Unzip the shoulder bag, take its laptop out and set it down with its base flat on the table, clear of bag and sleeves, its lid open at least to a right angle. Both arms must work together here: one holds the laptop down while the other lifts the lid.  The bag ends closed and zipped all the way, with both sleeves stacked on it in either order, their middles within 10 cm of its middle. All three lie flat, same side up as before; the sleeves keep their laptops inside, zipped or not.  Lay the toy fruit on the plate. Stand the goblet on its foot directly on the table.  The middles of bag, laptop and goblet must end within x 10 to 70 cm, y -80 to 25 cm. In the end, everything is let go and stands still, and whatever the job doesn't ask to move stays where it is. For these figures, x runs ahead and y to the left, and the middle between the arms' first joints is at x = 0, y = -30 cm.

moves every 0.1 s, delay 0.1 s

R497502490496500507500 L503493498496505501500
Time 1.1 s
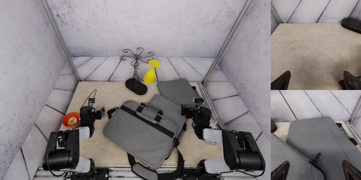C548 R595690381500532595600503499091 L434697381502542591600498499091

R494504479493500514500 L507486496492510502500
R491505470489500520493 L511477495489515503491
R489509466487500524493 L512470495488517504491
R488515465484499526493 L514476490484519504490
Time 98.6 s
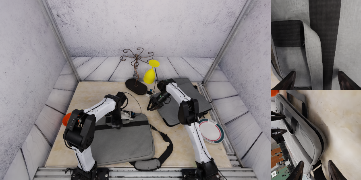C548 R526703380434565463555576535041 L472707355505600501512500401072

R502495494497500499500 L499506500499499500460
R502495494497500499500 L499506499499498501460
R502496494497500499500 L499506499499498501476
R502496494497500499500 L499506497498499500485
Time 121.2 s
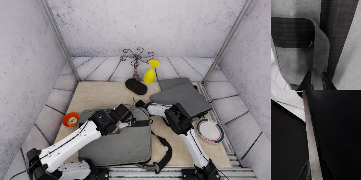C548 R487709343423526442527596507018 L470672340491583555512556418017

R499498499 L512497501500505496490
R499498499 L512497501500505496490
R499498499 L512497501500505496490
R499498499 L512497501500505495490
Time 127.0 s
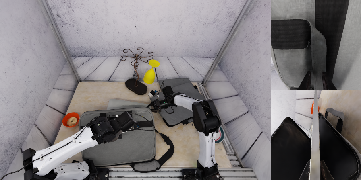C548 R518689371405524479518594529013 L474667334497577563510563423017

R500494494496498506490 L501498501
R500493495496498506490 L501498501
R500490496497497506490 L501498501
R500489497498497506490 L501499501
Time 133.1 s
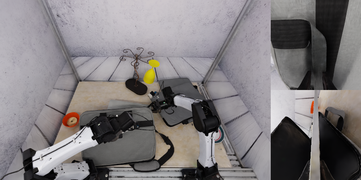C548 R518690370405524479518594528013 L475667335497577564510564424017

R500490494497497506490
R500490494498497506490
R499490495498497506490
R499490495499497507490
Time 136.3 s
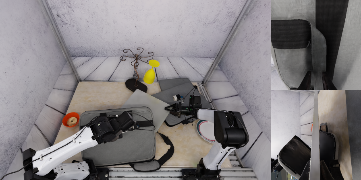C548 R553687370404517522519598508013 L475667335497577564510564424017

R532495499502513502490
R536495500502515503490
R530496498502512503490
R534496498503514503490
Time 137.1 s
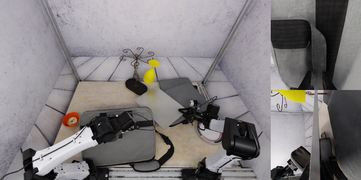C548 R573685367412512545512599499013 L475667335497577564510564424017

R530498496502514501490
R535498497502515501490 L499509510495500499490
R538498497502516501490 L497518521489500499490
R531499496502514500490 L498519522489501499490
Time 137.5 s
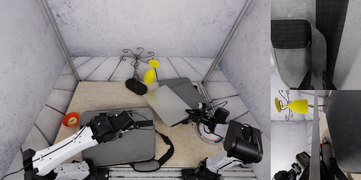C548 R584685365418509557508600496013 L474667336497578562512562422017

R520499498502510499490 L503526524486504499490
R507499501503505498490 L507530525484507499490
R500500501503503497490 L507525521487507499490
R500502501502503497490 L509528523486508499490
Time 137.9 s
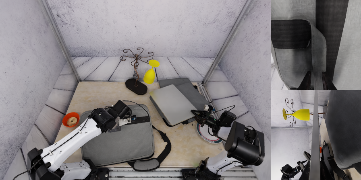C548 R591684364423508564506600495013 L471675344497586550516550415017

R500502501502503497490 L509529524485508498490
R500503502502503497490 L508525521487507499490
R500503502502503497490 L509528522487508498490
R502502504502503497490 L510530522486509498490
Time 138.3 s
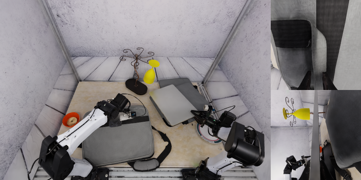C548 R590684363423507563506600495013 L471683350498593537516536408017

R503501505501503498490 L509525520489508498490
R504501505501504498490 L511530520488509498490
R503502505500504498490 L511529518488509497490
R503503504499503499490 L511527517489509497490
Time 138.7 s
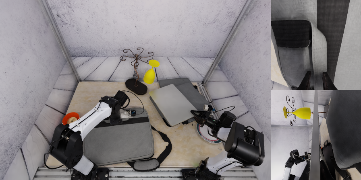C548 R590684363423507564507600498013 L472693355500598521515520403018

R503503504498503499490 L509527515490508497490
R503503503499503500490 L508523512492508498490
R503502502 L508518510494507498490
R502501502 L508517509495507498490
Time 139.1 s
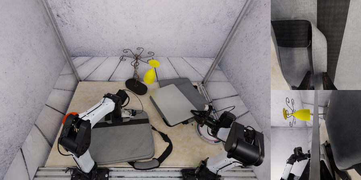C548 R590684364425508565508600497013 L473700357502599510513510401018

L507515508496506498490
L506515508496506498490
L506512507497506498490
L506512507497506499490
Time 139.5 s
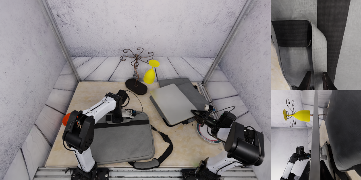C548 R591684364425508566508600497013 L473703357503600505513505401017

L506512507497506499490
L506514507497505499490
L505515506496505499490
L504512505497505499490
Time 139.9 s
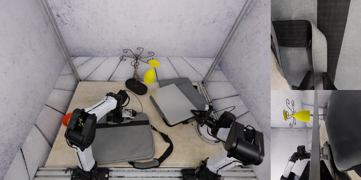C548 R591684365425508566508600497013 L473706358503600502512502401017

L504510505498505499490
L504507505499505499490
L504507505499505499490
L504507505500505499490
L504507505500505499490
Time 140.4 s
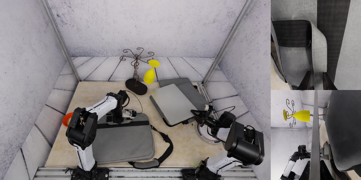C548 R591684365425508566508600497013 L474707358503600500512500401018

L504505505500504499490
L503504505501503499490
L502503504501503500490
L501503503
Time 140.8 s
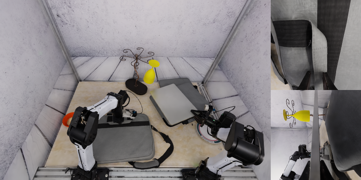C548 R591684365425508566507600497013 L474708358504600499510499401018

L501503503
L501503503
L501503502
L500503502
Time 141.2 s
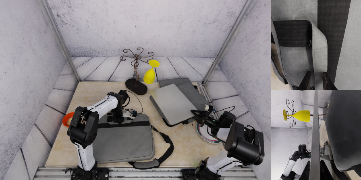C548 R591684365425508566507600497013 L474708358504600499509499400018

L500503502
L500503502
L500503502
L500503502
L500502502
L500503502
L500502502
L499502502
L499502502
L499503502
L499503502
L499502502
L499502502
L499502502
L499502501
L499503501
L499502501
L499503501
L499503501
L499502501
L499502501
L499503501
L499503501
L498503501
L498502501
L498502501
L498502501
L498503501
L498503501
L498502501
L498502501
L498503501
L498503501
L498502500
L498502500
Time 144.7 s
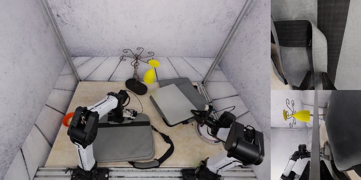C548 R591684365425508566507600497013 L475708359506600499508499400016

L498502500
L498503500
L498503500
L498503500
L498502500
L497503500
L497503500
L497502500
L498503500
L498503500
L498503500
L498501499500499501530
L498500498500499501530
L498484496499498501521
L495467489496497502500
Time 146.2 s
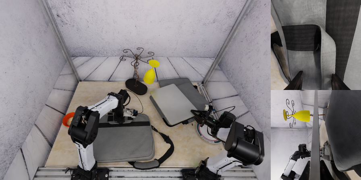C548 R591684365425508566507600497013 L476709362507600503505503400045

L494458488496496502500
L491455488497491499500
L486459485497486495500
L479465479495480492500
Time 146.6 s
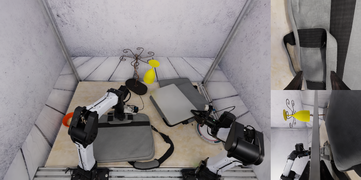C548 R591684365425508566507600497013 L477701365508599506505506400045

L478467480495475487500
L481471480496473484500
L484477478495473483500
L487479480495473482500
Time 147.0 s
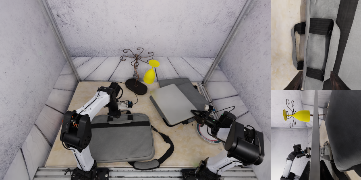C548 R591684365425508566507600497013 L470694365517598510523506403045

L489478483496472481500
L492478484497472480500
L494478484497472479500
L497479483497472479500
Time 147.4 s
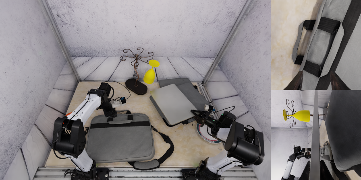C548 R591684365425508566507600497013 L466691364529594518545503411045

L499480484497473479500
L502481483496473478505
L503481483495474477505
L505482483493475475500
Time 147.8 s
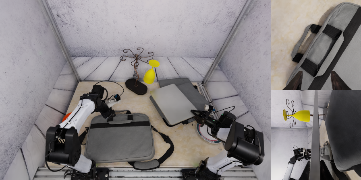C548 R591684365425508566507600497013 L464688363539588528563496423048

L507483483492476474500
L511485481491477473500
L513486480491478472500
L515485480491478471500
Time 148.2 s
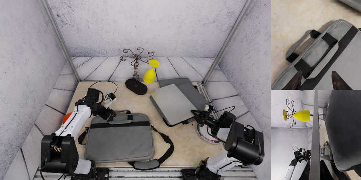C548 R591684365425508566507600497013 L465686361549580534575481436050

L516485481491478471500
L517485482491478471500
L518485483491478471500
L518485484491479471500
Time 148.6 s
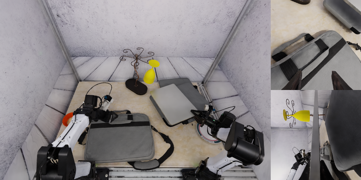C548 R591684365425508566507600497013 L469685357559569542579462452050

L518485485491479471500
R485500499499496500490 L518485485491480471500
R471500498498492500490 L518486485491480472500
R458500497498489500490 L516486487491480472500
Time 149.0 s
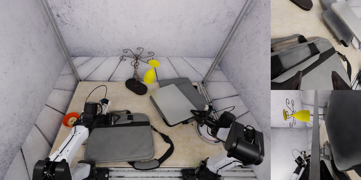C548 R589685365424508564507600497013 L473684354565557551575443468050

R453499497498489499490 L514487489492479472500
R456497499499491499490 L510489493491479472505
R459495502499493499490 L508490497491479471505
R461494505500494498490 L506491501491482470500
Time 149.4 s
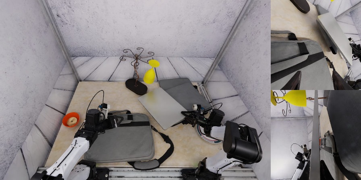C548 R573686362414509550507600494013 L479683350568544558564425482053

R461493507501494498490 L506491504492485469500
R461493510502494499490 L505491506493488468500
R462491514503495499490 L505490507495490468500
R462489519505495500490 L505489507496491469500
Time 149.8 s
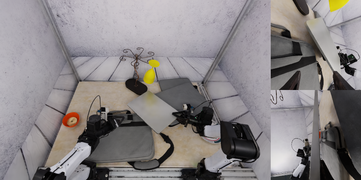C548 R559687360408510537507599491013 L481685351570531564545411494054

R465486522507496500490 L505485506497492471500
R476484522508499500490 L504480505499494477500
R480482522509501502490 L502479504500494479500
R482481522509503503490 L502482503500495481500
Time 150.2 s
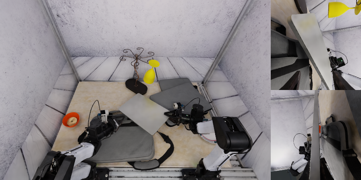C548 R547687361404510526507599490013 L483685353572519567526403500054

R481481523509503504490 L501490501498495482500
R486481521509504503490 L500492500497496486500
R489478521510505504490 L499489500498496487500
R491477522511506504490 L499488501499497488500
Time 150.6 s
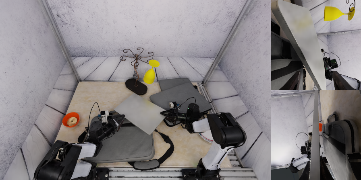C548 R542687362403508522505599489013 L484684353572511569515401500054

R491478523511507504490 L500494500497497488500
R491479522511507504490 L500497499496497489500
R491479522510508504490 L500495498496497489500
R492478523510508504490 L499493499497497490500
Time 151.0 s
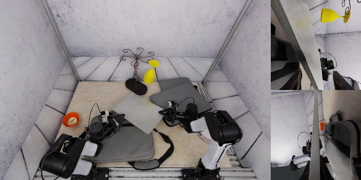C548 R539687363402505520503599490013 L485684354571506570509400500054

R492478523510509505490 L498495500496497490500
R495479523510509504490 L498497499496498492500
R497480522510510503490 L498498498496498493500
R499480522510510503490 L498497497496499494500
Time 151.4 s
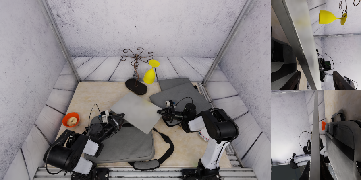C548 R537686364402503518501600491013 L485683355570503571504400500054

R500480522510510503490 L499498498496499495500
R500480521510510503490 L499499498496499496500
R500481521509510502490 L499499499497499497500
R501483519508510502490
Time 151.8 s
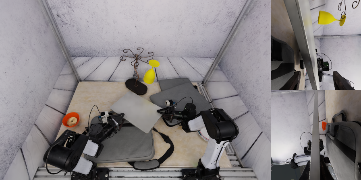C548 R536684365402501519500600493013 L485681354570501572499400502054

R501488516506509502490 L500502500
R502491513504508501490 L500504500
R502494510503507501490 L500503500
R502496507502505501490 L500502500
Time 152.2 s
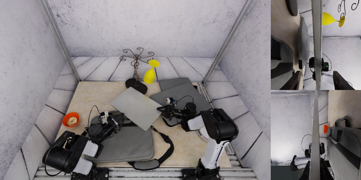C548 R536682367403500523499600497013 L485681354569501572498400503054

R501497504502503500490
R501498502
hold
hold
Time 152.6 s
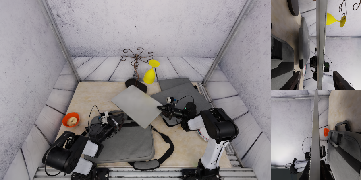C548 R537682369404499527499600498013 L485682354569502572499400504054

hold
L506498507
L513497515
L517496521
L516496524
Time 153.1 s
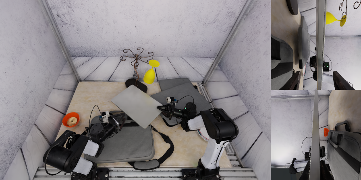C548 R537682369404499527499600499013 L488681356570502571499400504054

L512498520
L507500514
L506501512
L506500512
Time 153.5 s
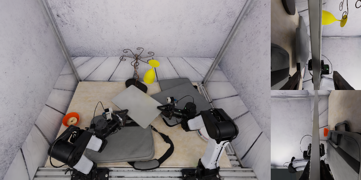C548 R537682369404499527499600499013 L491681360570502572499400503054

L507499513
L508499513
L507500512
L507501512
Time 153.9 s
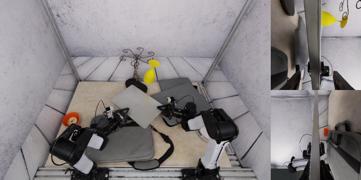C548 R537681369404499527499600499013 L492680362570501572499400503054

L506501510
L504501508500500501460
L503502506500500501460
L502501505500500501463
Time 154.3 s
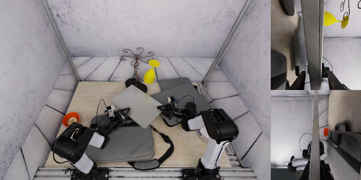C548 R537681369404499527499600499013 L493680364570502572499400504015

L502500505501500500484
L502499505501500500487
L502499505501500500487
L501498503501500500487
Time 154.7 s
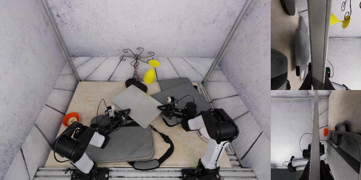C548 R537681369404499527499600499013 L494681364570503571499400504013

R498500499 L500498502
R498500498 L500499502
R498500498 L500499502
R498500498 L500499502
R498500498 L499498501
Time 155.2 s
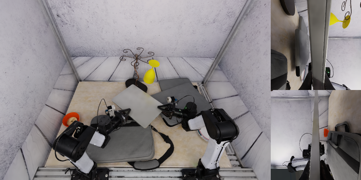C548 R537681370404499528499600500013 L494681365570502571499400504013

R498500498
R498500498
R498500498
R498500498
R498500498
R498500498
R498500498
R498500498
R499500499499500501533
R500500499499500500533
R515502495498501498526
R532509493495503496500 L501493499504500500490
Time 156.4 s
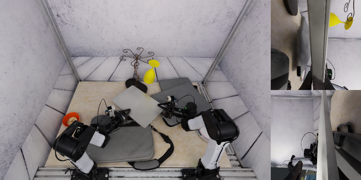C548 R536679369404497528498600503046 L494682365570504571499400507013

R539512491494504495500 L501494499504500501490
R546516489493505493500 L498498500503499501490
R551520492491508492500 L492502503501496502490
R542523495493508491500 L475503508500491502490
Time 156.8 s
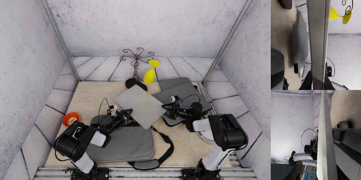C548 R543675364403500526501600506047 L497679363574501568498400504013

R528525496495505491500 L460504512499487503490
R517528497495503491500 L455507512498486503490
R508531496494501490500 L456503510497487501490
R503538496491500489500 L467480506504492496490
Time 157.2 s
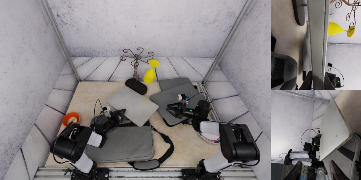C548 R549670363405503530509598520047 L483689368560515578506401514013

R502542495488500490500 L479454505514497492490
R498543494488500488500 L480439508520499491490
R496543492490500486500 L478436510522499491490
R497541492490501486500 L481440508520500491490
